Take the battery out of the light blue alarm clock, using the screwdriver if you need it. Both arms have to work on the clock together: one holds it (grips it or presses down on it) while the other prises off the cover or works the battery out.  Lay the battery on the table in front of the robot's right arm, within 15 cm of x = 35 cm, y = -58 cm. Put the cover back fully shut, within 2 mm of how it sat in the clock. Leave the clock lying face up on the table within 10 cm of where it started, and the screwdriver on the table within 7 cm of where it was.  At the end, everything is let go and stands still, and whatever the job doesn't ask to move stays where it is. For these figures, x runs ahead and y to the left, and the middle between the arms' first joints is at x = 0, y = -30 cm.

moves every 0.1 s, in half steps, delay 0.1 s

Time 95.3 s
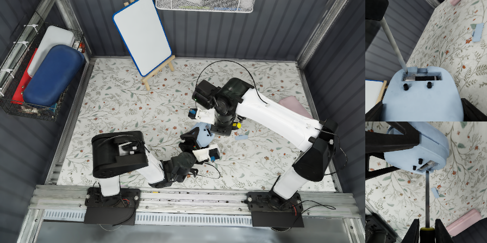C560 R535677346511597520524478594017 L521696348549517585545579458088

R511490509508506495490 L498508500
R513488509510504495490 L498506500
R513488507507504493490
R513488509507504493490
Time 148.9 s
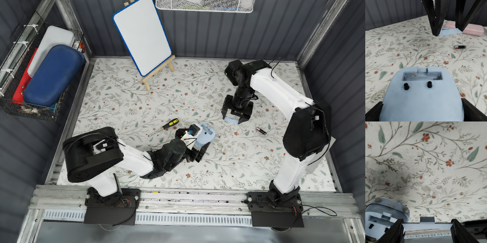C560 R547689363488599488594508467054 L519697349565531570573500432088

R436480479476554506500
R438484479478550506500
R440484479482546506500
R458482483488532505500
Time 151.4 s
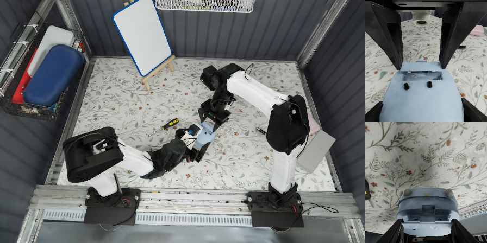C560 R525694358479595478574501432054 L519697349565531570573500432088

R502488498
R502490498
R502494498
hold
hold
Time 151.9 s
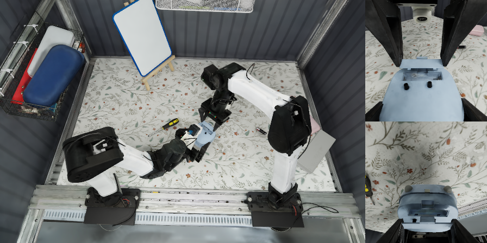C560 R526692358478595479574502432054 L519697349565531570573500432088

hold
R496506496
R494510495498498500500
R494510495
R494512499
R494516503
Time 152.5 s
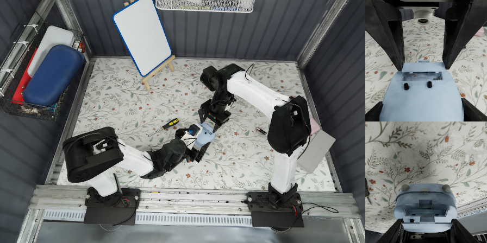C560 R525693357479595477574501433054 L519697349565531570573500432088

R494516504
R493514507
R493514507
R495514506
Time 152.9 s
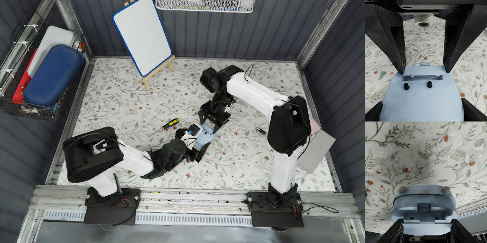C560 R525694356479595477574500433054 L519697349565531569573499432088

R497514506
R497516506
R499514506
R500512504
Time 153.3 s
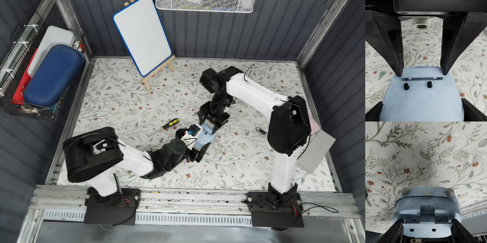C560 R525695357478595477574501433054 L519697349565532569573499432088

R500508504
R498508504
R499508506
R499508506
R499508506
R498506504
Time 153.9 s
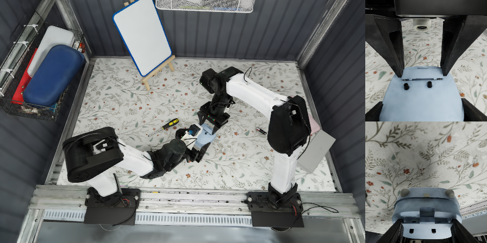C560 R525696357478595477574501433054 L519697349565532569573499432088

R500506504
R500506502
R500506502
R500506502
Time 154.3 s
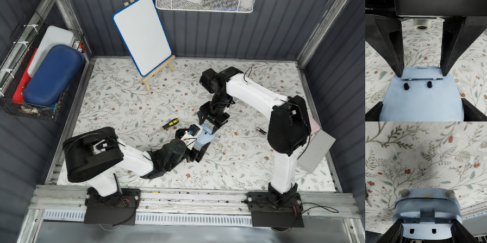C560 R524696357477595478574502433054 L519697349564532570573500432088

R500506502
R500506500
R500504500
R500504500
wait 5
R500502500498500500514
R500502500498500500514
R500500500498500500509
L500494502
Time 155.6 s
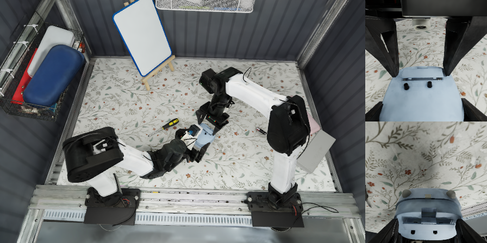C560 R524697357477595477574502433067 L519698349564532569573500432088

L502494502
L502494502
L502494502
L502494502
R502488500504500496500 L502494502
R502478498507500491500 L502494502
R502470496511500489500 L502494502
R500464496513500489500
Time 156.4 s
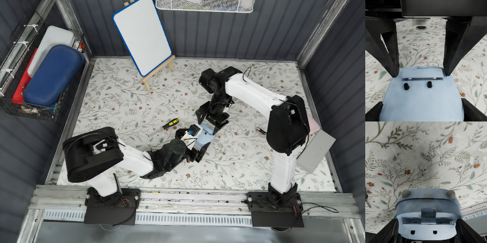C560 R524696357479595478574501433067 L519697349565531570573500432088

R500470496511502493500
R502474500508502495500 L498506500
R504478502508502499500 L498508498
R504478502506502499500 L498508498
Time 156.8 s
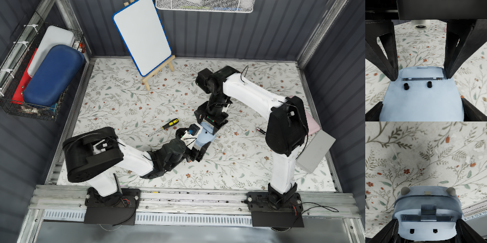C560 R524694356483596479575499433067 L520696349565530570573499432088

R500478502506502501500 L498508498
R500478502506502501500 L496510498
R500480502506502501500 L496508498
R500482502506500501500 L496508498
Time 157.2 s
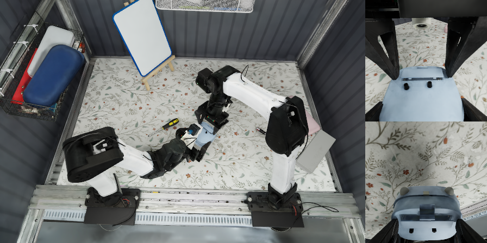C560 R524694356484597480574498433067 L520696349565530570573499432088

R498484500506500501500 L496508498
R498488500 L498504498
R498494500
hold
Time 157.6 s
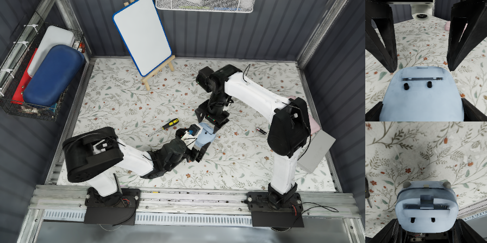C560 R524692356484597483574500433067 L519697349565531570573500432088

hold
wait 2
R500502500500500500492
R500502500500500500492
R500502500500500500484
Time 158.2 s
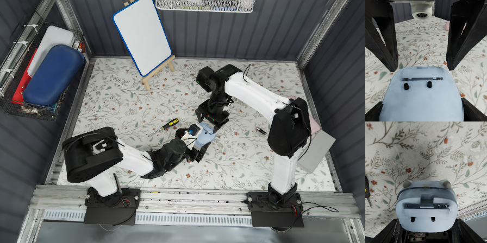C560 R524691356484597483574500433062 L519697349565531569573500432088

R500502500500500500484
R500502500500500502484
R500502500500500500484
R500502500500500500488
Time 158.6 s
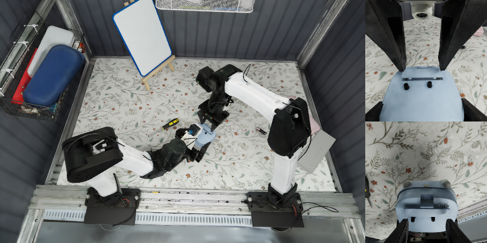C560 R524691356484597483574500433040 L519697349565531569573500432088

R500502500500500500494
hold
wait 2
R500508500
R500514500
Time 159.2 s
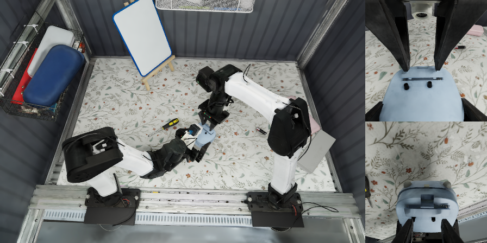C560 R524691357484597483574501433032 L519697349565531569573500432088

R500520500
R500522500
R500520500
R500518500
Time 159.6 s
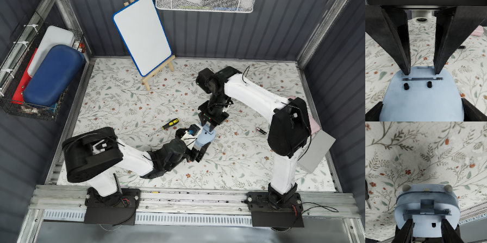C560 R524694356484597483574501433032 L519697349565531569573500432088

R500516500
R500516500
R500518500
R500514500
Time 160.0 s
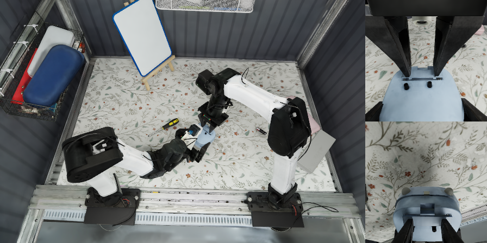C560 R524695357483597483574501433032 L519697349564532569573500432088

R500512500 L500496502
R500508498 L502496502
R502508498
R502508498
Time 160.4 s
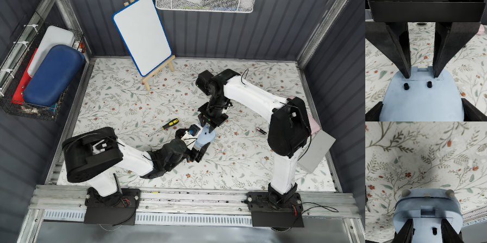C560 R524696357483597483574501433032 L519697349564532569573500432088

R502506498
R502506498
R502506498
R502506498 L502496500
R502504498 L502496500
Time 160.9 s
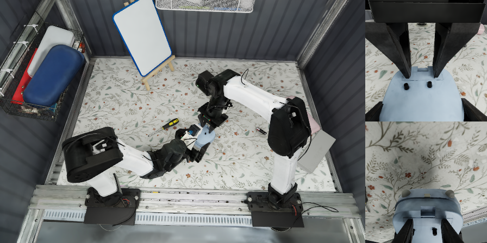C560 R524696357483597483574501433032 L519698349564533569573500432088

L502494502
L502494502
L504494500
L504494500
L502494502
L502494502
L502496500
L504494500
L502494502
R504488502 L502494502
R506476503 L502496502
R508462505 L502496500
R509454507
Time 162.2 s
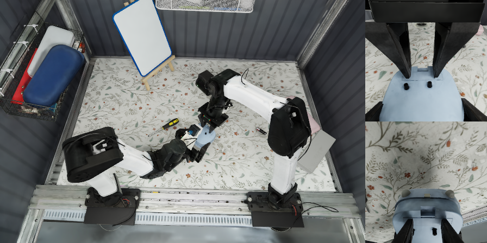C560 R524695357484597483574501433032 L519697349565531569573499432088

R504464506 L498506500
R502476504 L496516498497500508490
R501486506 L494522499497500510490
R497488508 L494524497495500510490
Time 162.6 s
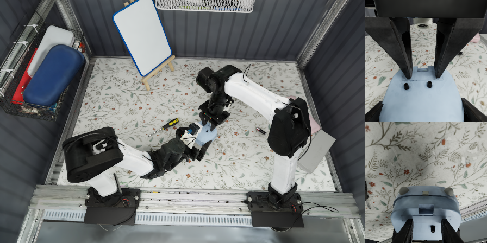C560 R525692356485597482574499433032 L520694349566527570573497432088

R495488510 L494524497495500510490
R495488512503498506500 L494522497497500510490
R495492510 L496516498499500508490
R499498506 L496508500
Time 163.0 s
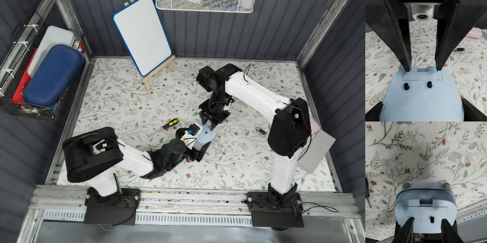C560 R525690357485597483574500433031 L519696349565530570573499432088

L498504500
hold
hold
hold
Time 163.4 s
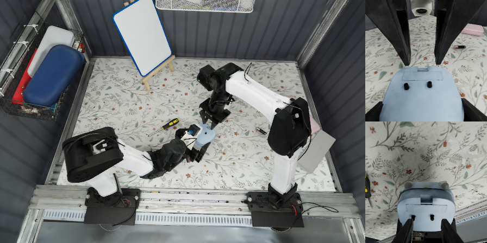C560 R525690357485597483575501434031 L519697349565531569573500432088

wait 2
R510488503507490511500
R524480504516480521500
R535472505524472528500 L499494508487498489490
R534458503533466533500 L495490516474496478490
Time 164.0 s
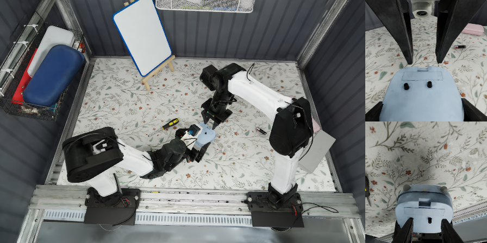C560 R528691358481597483577504437031 L519697349565532570573500432088

R523452508539460535540 L496486520463496469490
R517460509543458532540 L500476518459496461490
R513470509545458528540 L505474514456498460490
R513476507546458526524 L507478509454500458490
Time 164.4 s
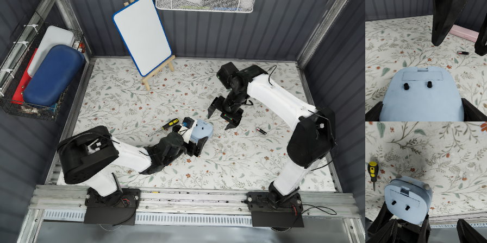C560 R534686358469595493584524451074 L517696354564534569576483438088

R507474509550458524516 L505480510452500458490
R505474512552460522500 L505482508452500458490
R503474512554460520500 L507478507452502458490
R503474514556460519500 L509474509454502458490
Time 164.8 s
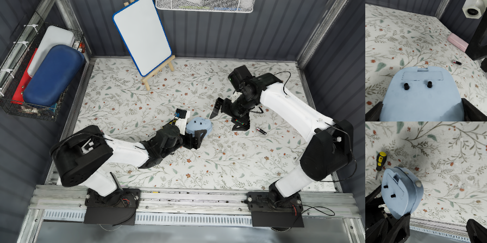C560 R537684356461592504588538473093 L515694358568536565573457447088

R503474516556460519500 L507472509454502458490
R501472516556462519500 L507470507454500456490
R501470516558462521500 L507470507454500456490
R499470514558460521500 L507470507454502456490
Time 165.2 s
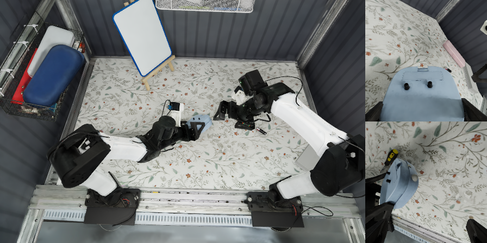C560 R540682356453587515588548497093 L514693362572536560565435461088

R499468514560460521500 L507466509454502456490
R497466514560458519500 L507468509454502456490
R497466514560458519500 L509468509454502456490
R497464512560458521500 L509472507454502458490
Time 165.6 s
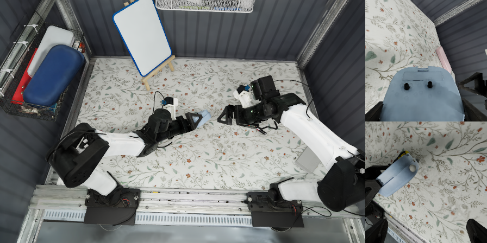C560 R543681357444579524583552522093 L513690366576533556552418478088

R497466510560458519500 L509474509452502458490
R497466508562458519500 L507478509452502458490
R493464507564458517500 L507478511452502458490
R493466507563460515500 L507476511454502458490
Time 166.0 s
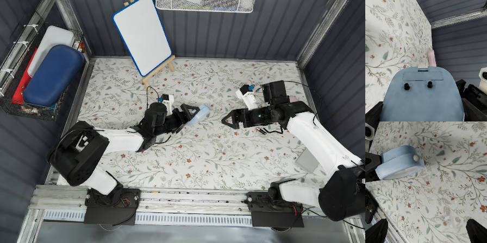C560 R545680357434569530573550546093 L511687369580531552537407498088

R490466505565462513500 L509468513456502456490
R490466505565462511500 L509464513458502455490
R488468505567464508500 L507462513458500455490
R488468505569466506500 L507462513458500455490
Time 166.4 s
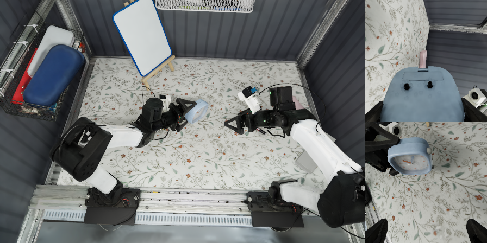C560 R546679357427559534563540567093 L510686373583527549520404520088

R486472503569468504500 L509468507469502465490
R486470505570472502500 L510474501482506475490
R487470507572474500500 L512478495491508485490
R487472507572476498500 L510480495497508488490
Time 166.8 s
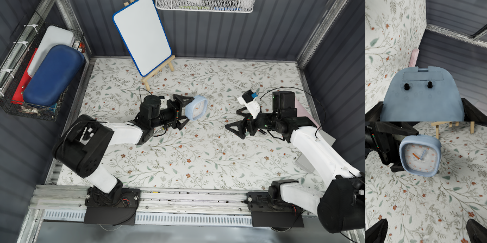C560 R545679357422549538552518584093 L510684374585523547506406535088

R487472507572478498500 L508482497499506490490
R487472507572478498500 L508484497499506492490
R487472507574480496500 L506486497499504494490
R484470505576480496500 L504490498
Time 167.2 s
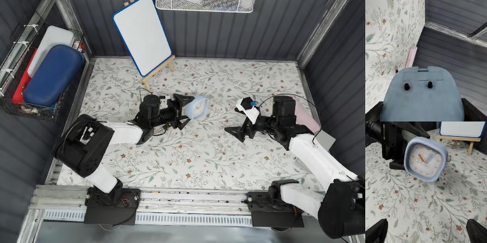C560 R545680357420542542545497589093 L511683374586521546504407536088

R484470505576480496500 L502494500
R484468503576480496500
R484466503576480496500
R484470501576480496500
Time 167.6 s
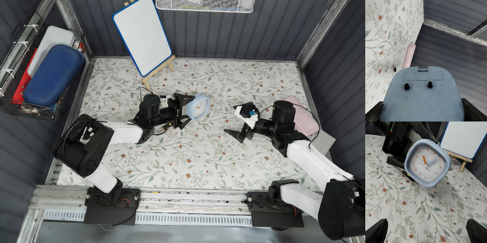C560 R544680358418533547538470588093 L511682374587520545503407536088

R486472501574480496500
R486474499572480494500
R486470497574480494500
R484470495576480494500
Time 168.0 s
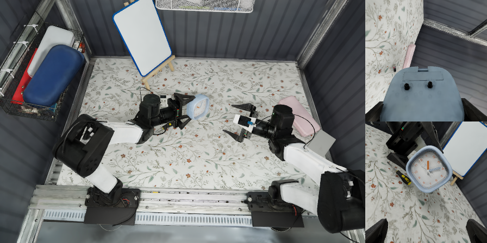C560 R543681359415523547529445579093 L511682374587520545503407536088

R485474493574480494500
R485474491574480494500
R485470491576480496500
R485470489576480496500
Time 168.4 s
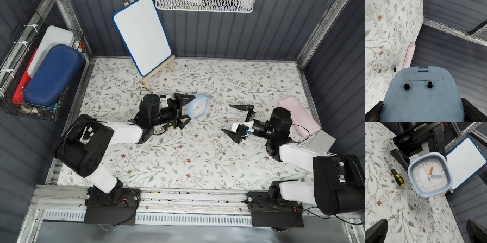C560 R541682360412514545520425563093 L511682374587520545503407536088

R483472489570482496500
R479472490566484496500
R473478492556488497500
R469482495546490498500
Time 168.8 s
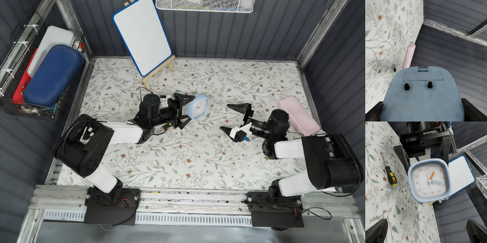C560 R540683362409507541514411544093 L511682374587520545503407536088

R471480490536492499500
R475478494530496501500
R480478502524500502500
R478482504518500502500
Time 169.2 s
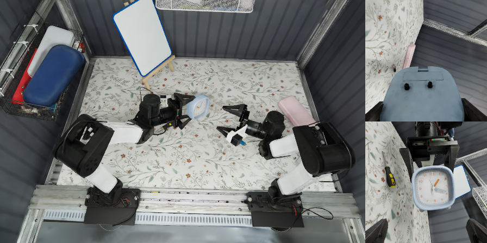C560 R536685361407504537510407535093 L511682374587520545503407536088

R480482506516502503500
R480484506514502505500
R482488506512502505500
R486484503512502503500
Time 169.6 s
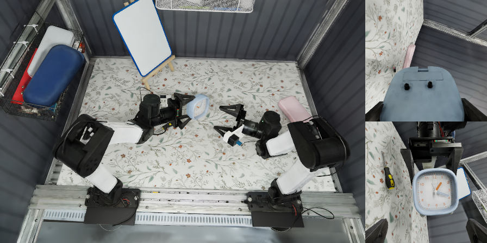C560 R533686362407503536509406533093 L511682374587520545503407536088

R492478501512502505500
R494474499512502505500
R496476498512502505500
R496478496510502503500
